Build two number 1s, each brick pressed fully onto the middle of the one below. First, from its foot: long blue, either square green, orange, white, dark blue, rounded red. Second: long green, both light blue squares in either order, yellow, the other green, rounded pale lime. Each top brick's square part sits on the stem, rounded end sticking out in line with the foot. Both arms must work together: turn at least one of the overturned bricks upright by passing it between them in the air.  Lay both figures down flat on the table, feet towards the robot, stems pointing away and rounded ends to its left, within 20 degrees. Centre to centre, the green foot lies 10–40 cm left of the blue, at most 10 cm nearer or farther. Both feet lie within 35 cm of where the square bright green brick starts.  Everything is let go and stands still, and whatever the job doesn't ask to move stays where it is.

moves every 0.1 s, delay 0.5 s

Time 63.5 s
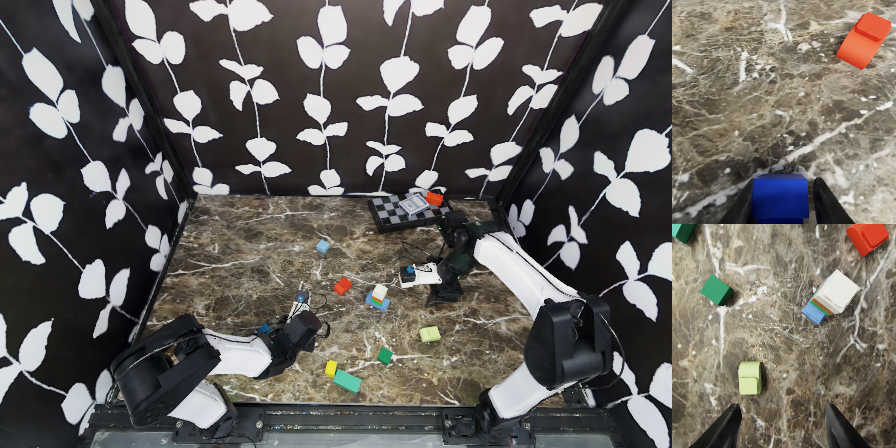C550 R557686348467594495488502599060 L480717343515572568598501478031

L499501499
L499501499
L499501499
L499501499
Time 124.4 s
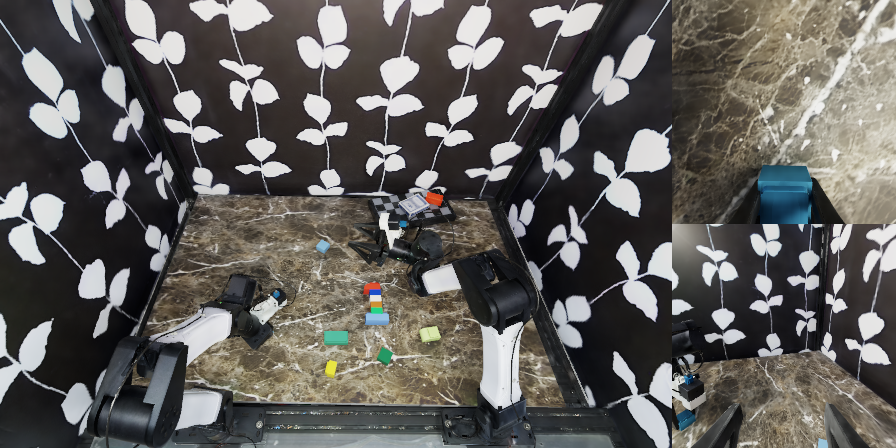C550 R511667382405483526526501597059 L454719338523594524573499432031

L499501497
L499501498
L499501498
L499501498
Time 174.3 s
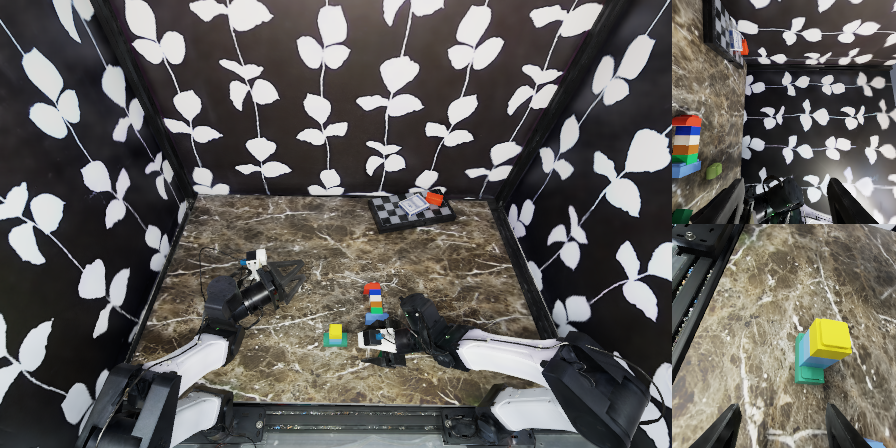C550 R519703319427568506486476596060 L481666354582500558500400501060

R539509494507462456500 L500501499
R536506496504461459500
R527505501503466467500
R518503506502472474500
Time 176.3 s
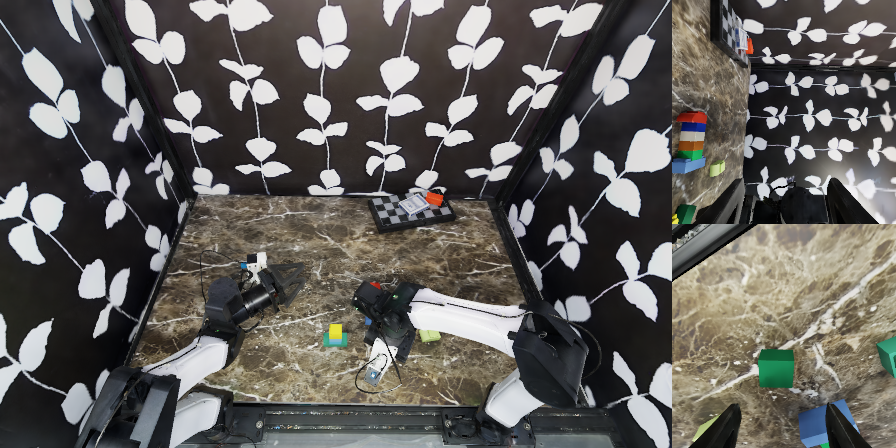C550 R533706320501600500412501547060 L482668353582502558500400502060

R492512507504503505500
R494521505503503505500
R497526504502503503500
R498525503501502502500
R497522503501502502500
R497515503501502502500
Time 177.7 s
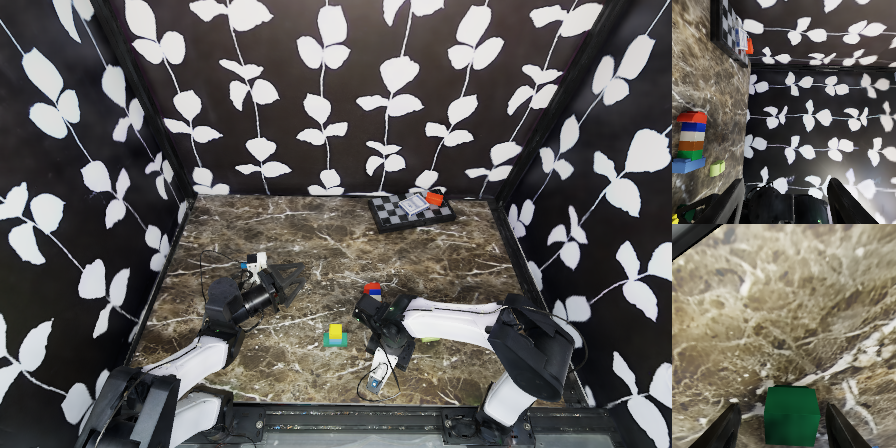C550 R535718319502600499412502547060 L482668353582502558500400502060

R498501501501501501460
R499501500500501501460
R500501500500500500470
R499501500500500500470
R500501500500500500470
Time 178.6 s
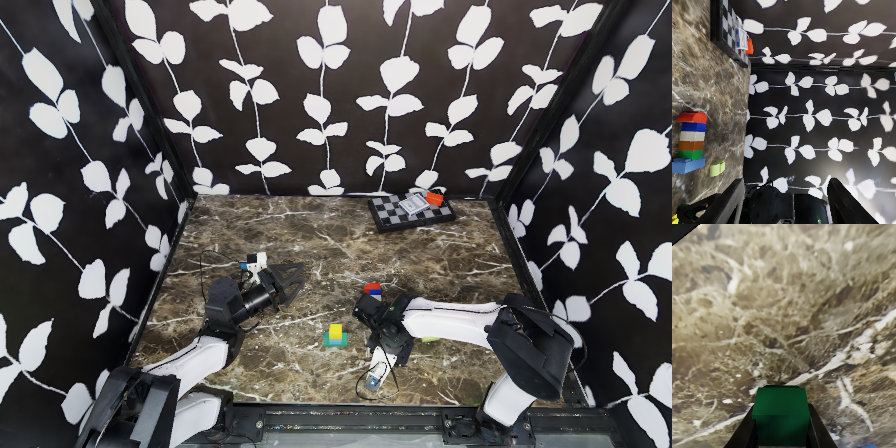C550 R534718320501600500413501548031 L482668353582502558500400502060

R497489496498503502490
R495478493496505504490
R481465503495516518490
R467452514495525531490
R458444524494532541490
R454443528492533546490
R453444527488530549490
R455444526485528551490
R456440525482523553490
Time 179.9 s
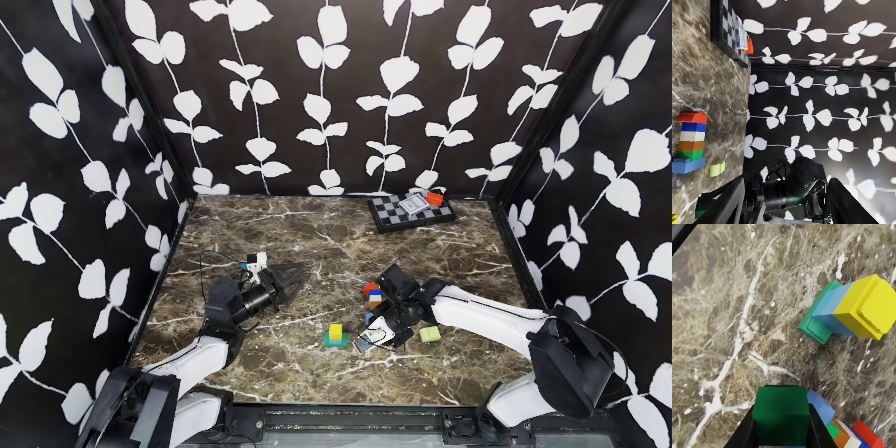C550 R523701330450587500454473585031 L482668353582502558500400502060

R466435522481493545490
R469439519482487538490
R471439519484483533490
R471442525490482526490
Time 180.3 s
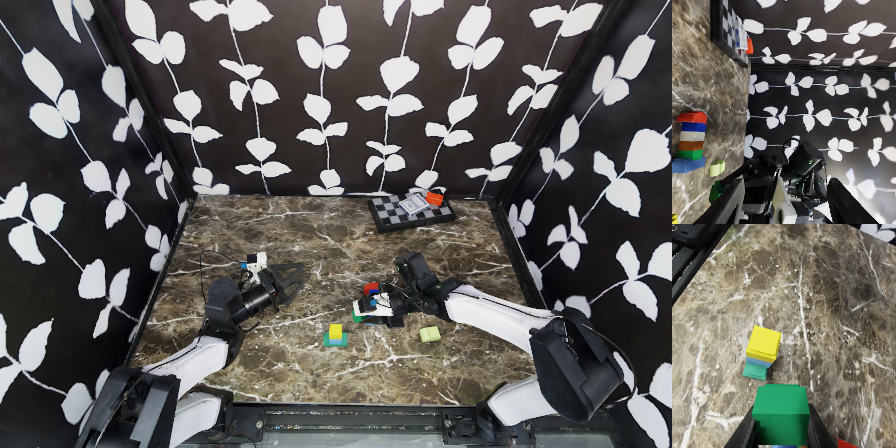C550 R513688340415553501488478597031 L482668353582502558500400502060

R472446530496484521490
R475456519501487514490
R478467506504491510490
R486475498504494506490
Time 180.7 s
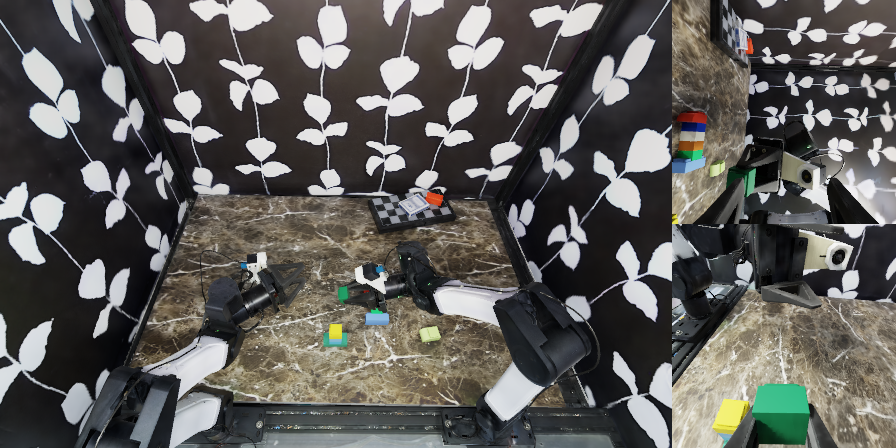C550 R503680347402519489489501599031 L482668353582502558500400502060

R490480496505496505490
R494483499505497504490
R496484501505498503490
R496485502505498503490
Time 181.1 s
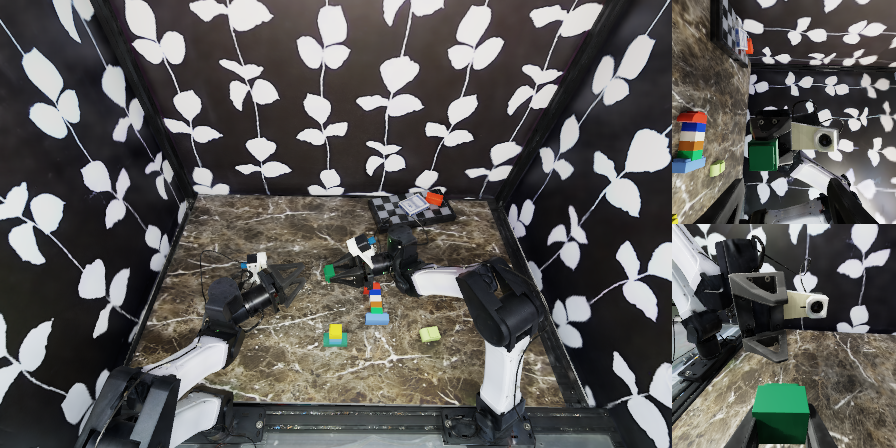C550 R495671356403503478478506597031 L482668353582502558500400502060

R496486502505499503490
R496488501504499503490
R498493499
R498496499
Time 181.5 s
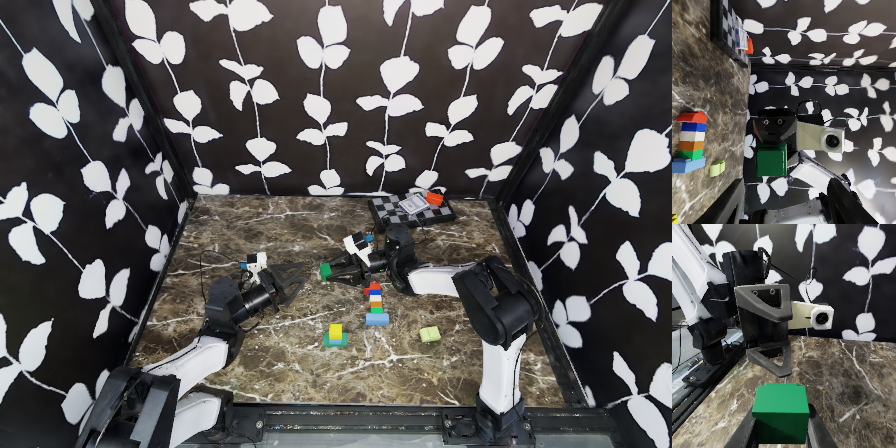C550 R494670354403502476476506597031 L482668353582502558500400502060

R499498500
hold
hold
hold
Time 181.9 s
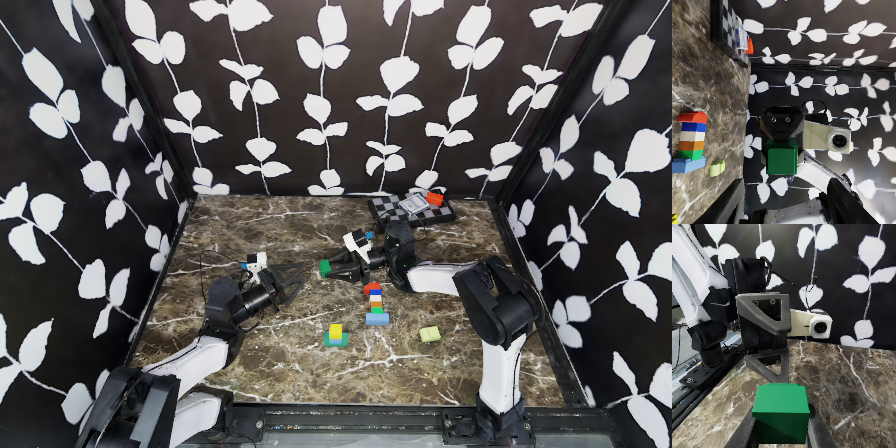C550 R493667355403500475475502597031 L482668353582502558500400502060

hold
L505499505500497500500
L510497511501494500500
L521497513501496500500
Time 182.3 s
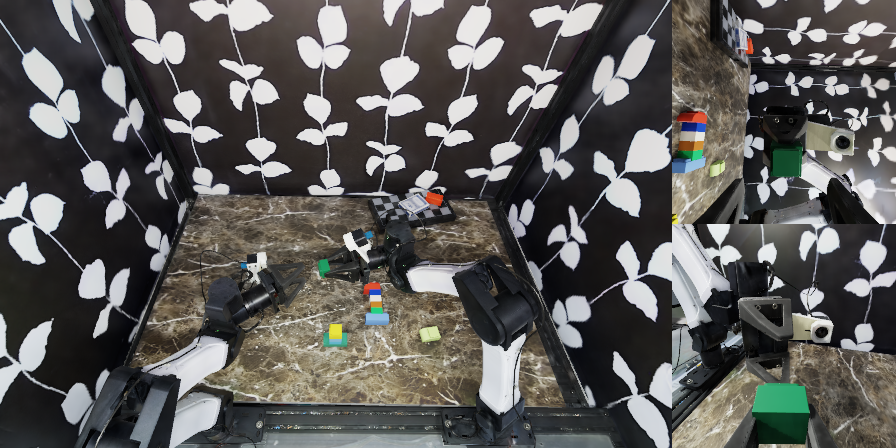C550 R493667355403500474474501597031 L482668353582502558500400502060

L527493514502497500500
L526488514503498499500
L523485512504499499500
L516487510504499499500
L513489508503499499500
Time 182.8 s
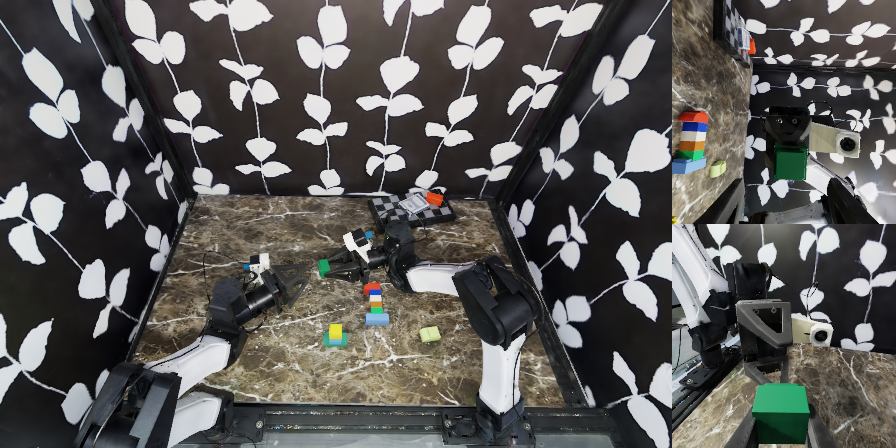C550 R493667355403500474474501597031 L487671354581505558502400506060

L508490506503499499500
L504490505504499499500
L501489506504499498500
L501489505504499498500
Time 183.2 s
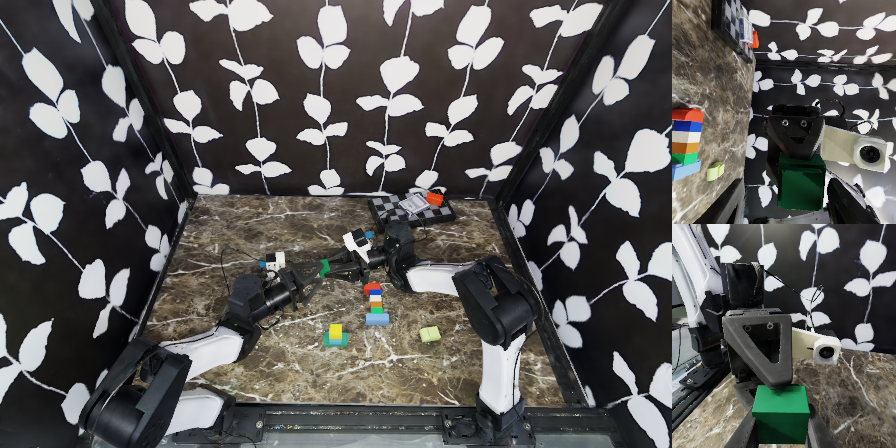C550 R493667355403500474474501597031 L494670355582505557502400506060

L501490505503499499500
L501490504503499499500
L501491504503499499460
L501494502502500499460
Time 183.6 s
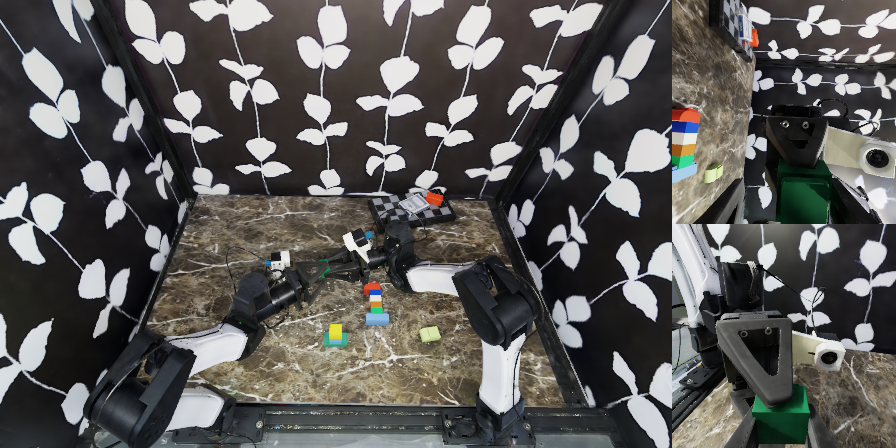C550 R493667355403500474474501597031 L495670356582505557502400506060

L501496501501500500460
L501500500500500500471
L501500500500500500471
L501500500500500500471
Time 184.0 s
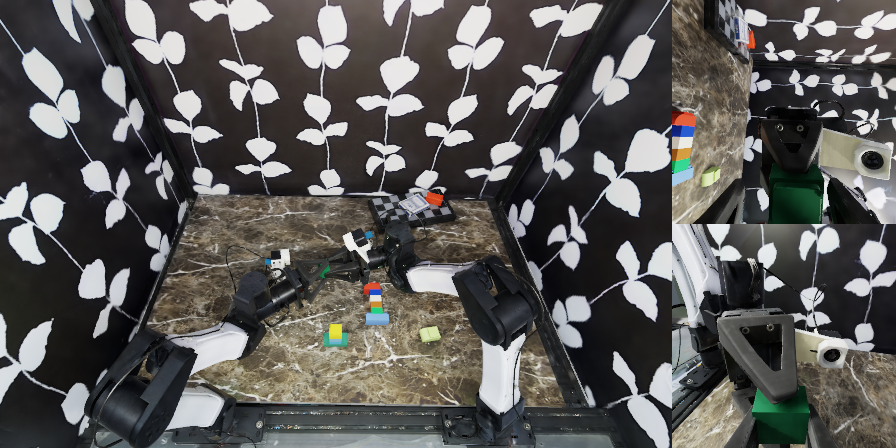C550 R493667355403500474474501597031 L495669357582503558502400504041

hold
hold
hold
hold
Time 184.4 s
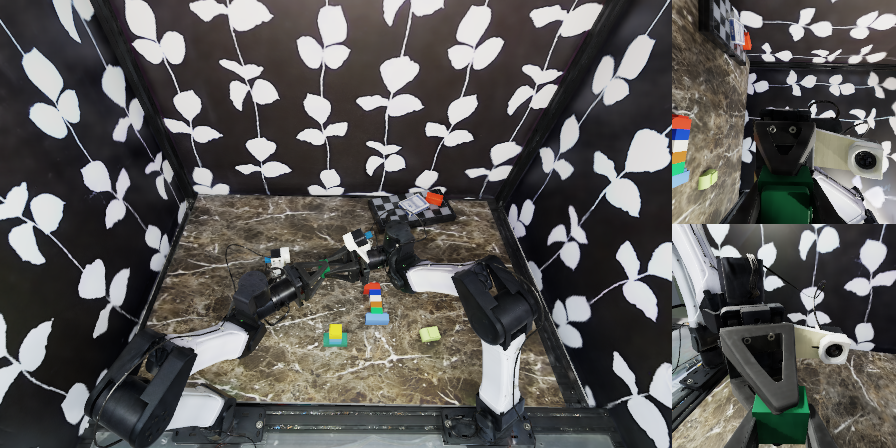C550 R493667355403500474474501597031 L496668357582503558501400503031

R500499500500500500522
R500499499500500500522
R500499499500500500520
hold
L498502500
L498502500
R511503506501505498500 L491517496495500507490
R520507512501510497500 L484532492491501513490
R540524508502520490500 L484538486489502521490
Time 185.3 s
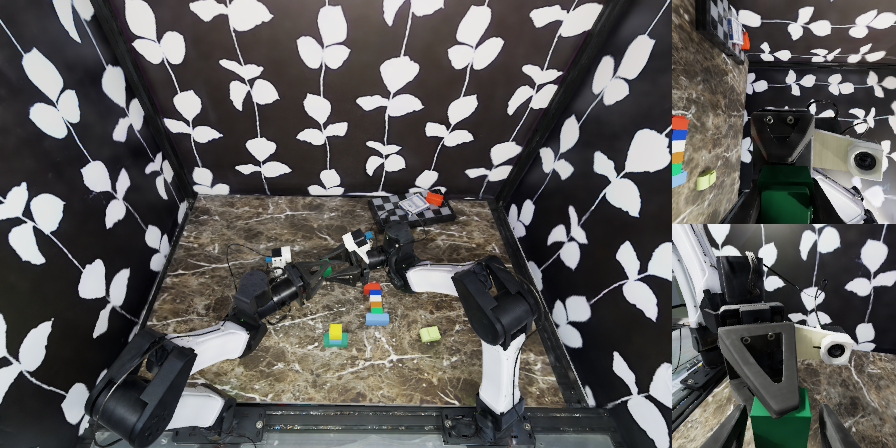C550 R493667355403500474474501597051 L496667357582502557501400502031

R559537504504529483500 L489540480489503527490
R570544490506531475506 L496539474489505533490
R572546481508528469506 L496536475490505537490
R569548476508521465500 L492538474489504543490
R567551473506516462500 L486543473488503548490
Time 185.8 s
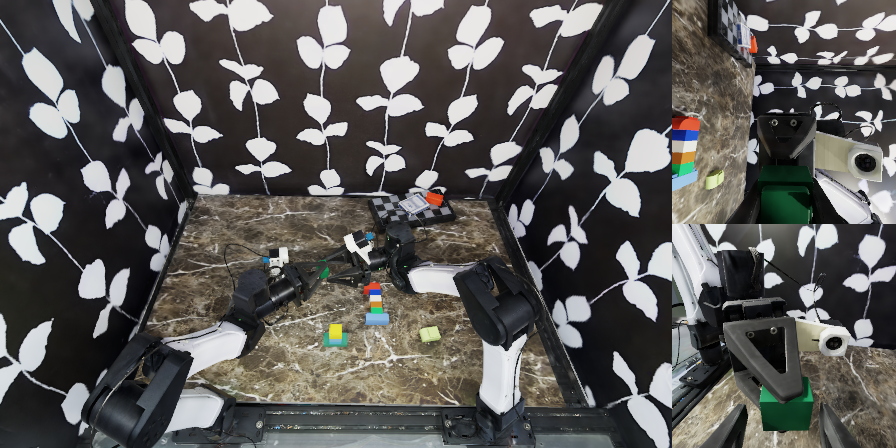C550 R497670356402503480480503598051 L493671357580510559509401505031

R567554471503510458500 L484544469488502553490
R568554466500505456500 L482541467488503556490
R573553462498496453500 L482540465488503559490
R576551458495490451500 L478539466488503560490
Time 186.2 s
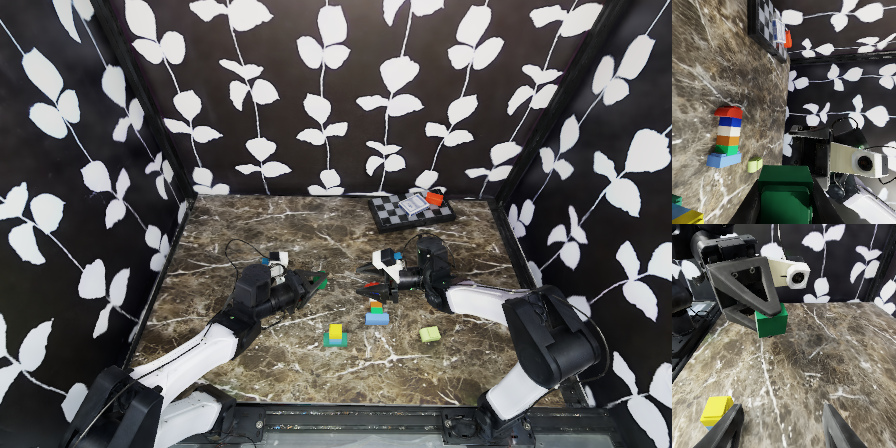C550 R519679351404527512511496599057 L494675351576536554538408508031

R576544462492483453500 L479537465489503560490
R573535467490478456500 L478532467490503559490
R563529474487477465500 L492528476494504546490
R553527476484479473500 L503525485497503533490
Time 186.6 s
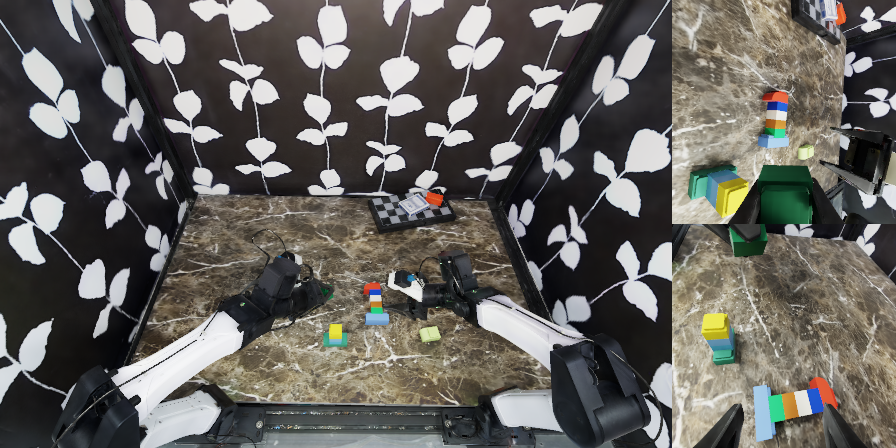C550 R538691345423559524518484597057 L497680344555569546575435508031

R537520480485484483500 L491526489498500523490
R525513484488489490500 L480526491498498518490
R514505487492493495500 L474517493498496513490
R508502489494496497500 L475513494498496511490
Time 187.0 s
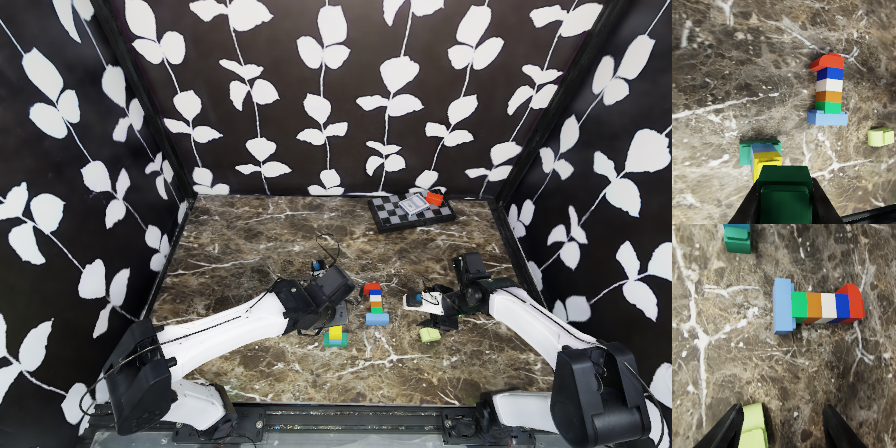C550 R559701341453587513498485599057 L503688335519591536598480501031

R504500489495498498500 L477511494498496510490
R503500490495499499500 L478511494498496509490
R502499491495499500500 L478511494497497509490
R502499491495499500500 L478512494497497509490
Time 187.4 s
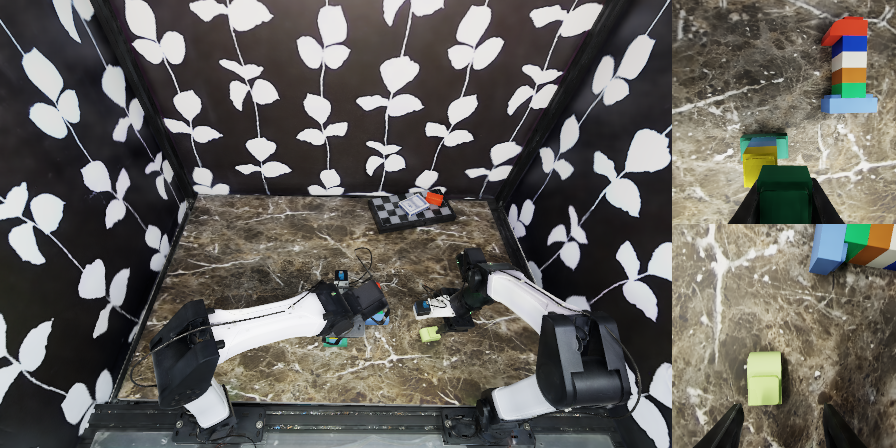C550 R568707339465594499485495599057 L505694333508593535600493497031

R502500492496500500500 L481509494497497508490
R501500494497500500500 L487506497498498506490
R501500496 L492503499499499503490
R500500498 L496501500
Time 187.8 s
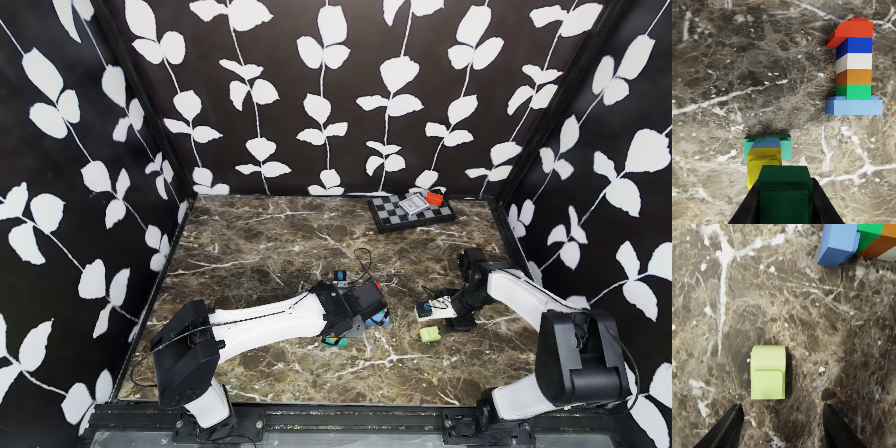C550 R569707338466594497483497599057 L504695332505594535600495498031

hold
hold
hold
hold
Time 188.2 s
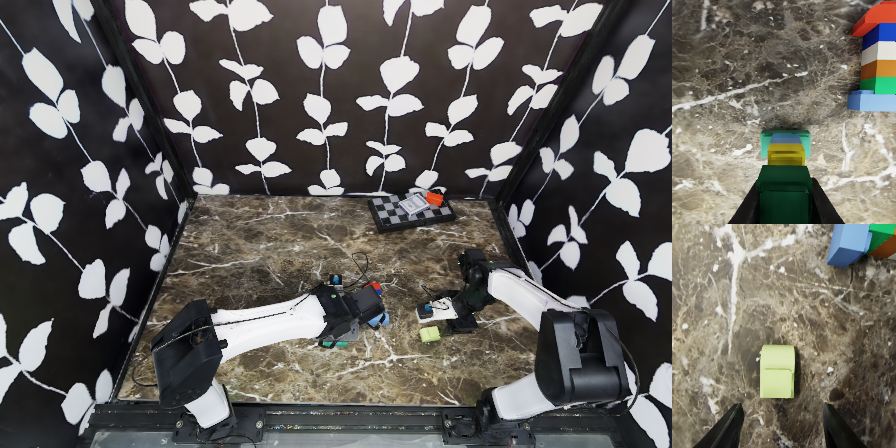C550 R569707336466594494483500599057 L500697331499594533600501500031

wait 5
L502501501
L504504501
L505506502501500499490
L506507502
L505507501
L504507501
L503506500
L502506500
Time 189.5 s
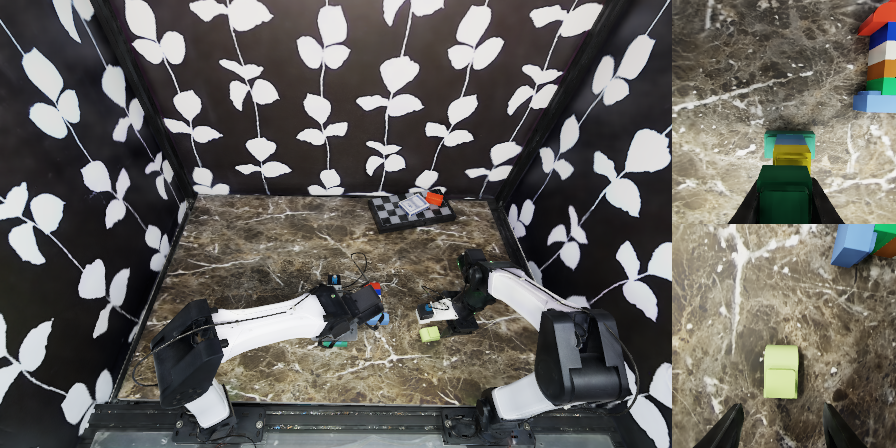C550 R569707336466594494483500599057 L500697331499594533600501501031

L502505500
L502505500
L502504500
L501503500
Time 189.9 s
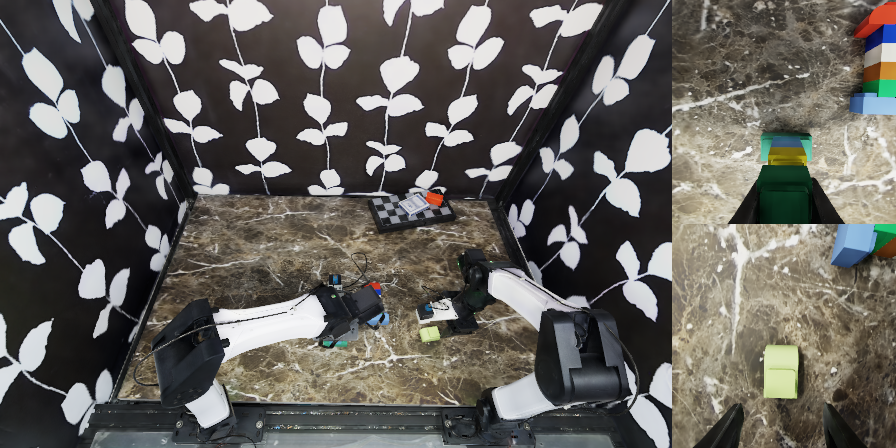C550 R569707336466594494483500599057 L501697332500594534600500501031

hold
hold
hold
hold
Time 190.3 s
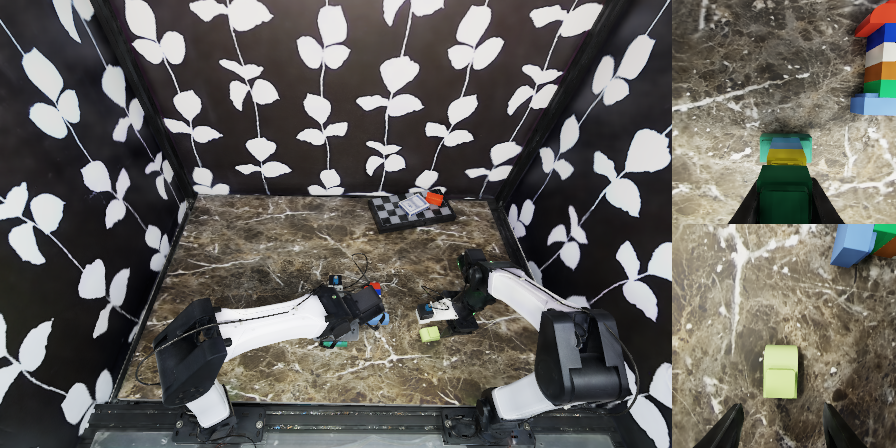C550 R569707336466594494483500599057 L501698332499594534600500501031

L500502499
L500504499499500501490
L499506499499500502490
L499507500498500503490
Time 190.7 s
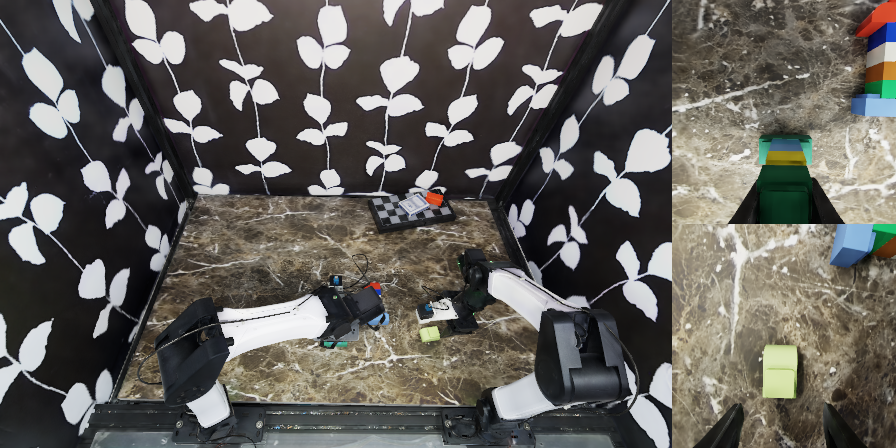C550 R569707336466594494483500599057 L501699332499594534600500501031

L499506499
L499507498498500502490
L496510495496501504490
L494512493495501505490
L492514491494501506490
L492514490494501505490
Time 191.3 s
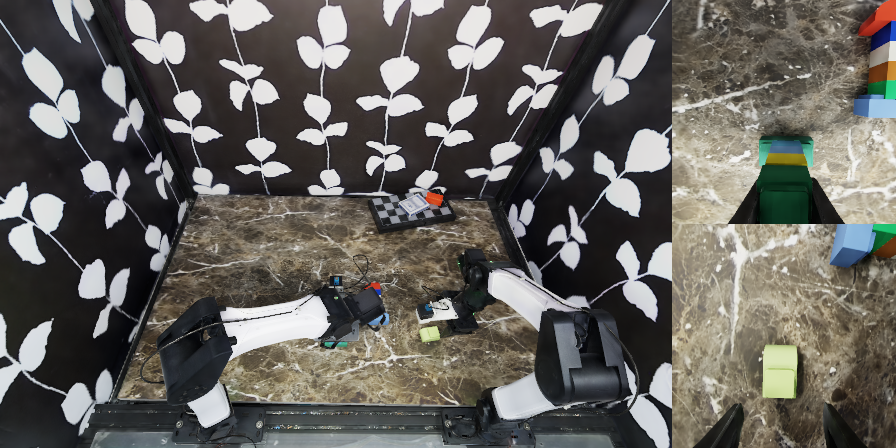C550 R569707336466594494483500599057 L501700332498594534600501501031

L491516489493501506490
L490518488492501507490
L488519486491501508490
L486521484490501508490
L486521484490501508490
L486517485490500507490
L486517485490501507490
L486517485490501507490
L486517485490500507490
L486517485490501507490
L486517485490501507490
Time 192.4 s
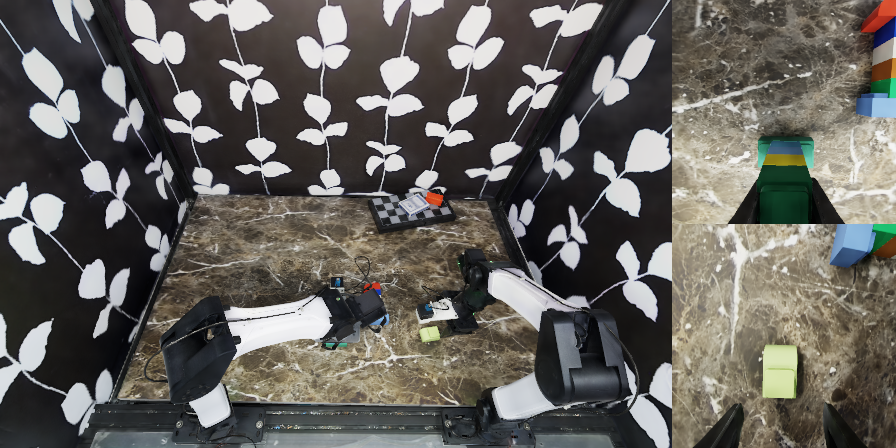C550 R569707336466594494483500599057 L501701332497594534600503500032

L486517485490501507490
L486517485490500507490
L489513488493500506490
L493508492495500504490
L496504496498500502490
L499499500500500500490
L499499500500500500531
L499500500500500500531
L498500499499500501526
L498500499
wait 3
L490491494497499504500
L481483488495499509500
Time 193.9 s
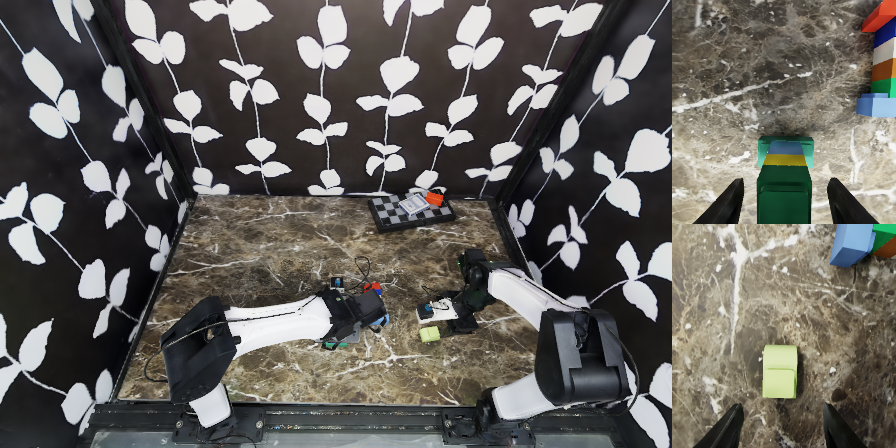C550 R569707336466594494483500599057 L501701332497594534600503500060

L482461496496497506500
L488441506499495501500
L481437528502488497500
L470442544503481495500
L455460554503476496500
L450474557503475497500
L449491553502477498500
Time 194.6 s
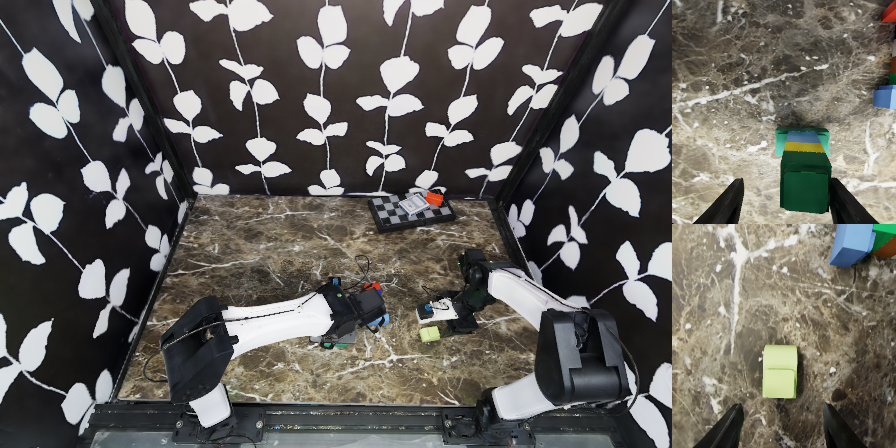C550 R569707336466594494483500599057 L498694332491595530600509502060

L449503552502478498500
L456514542501482499500
L464517534501485499500
L477517521501492499500
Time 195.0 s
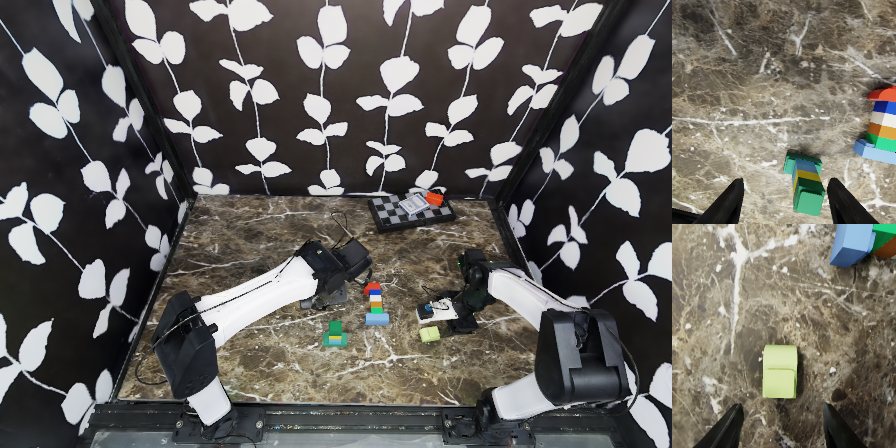C550 R569707336466594494483500599057 L486680350488594532596502528060

L485517510499496500500
L494511504
L499505503
L501502503
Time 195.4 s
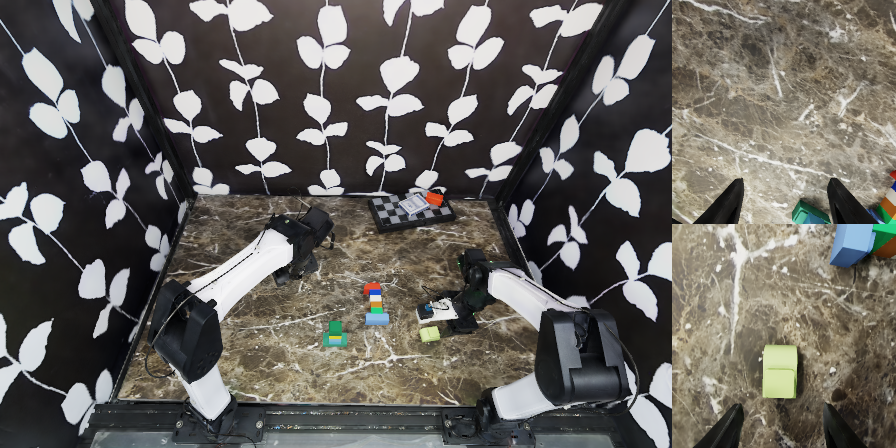C550 R569707336466594494483500599057 L468683364480594528585503552060

L501501502
L501501502
L501501501
hold
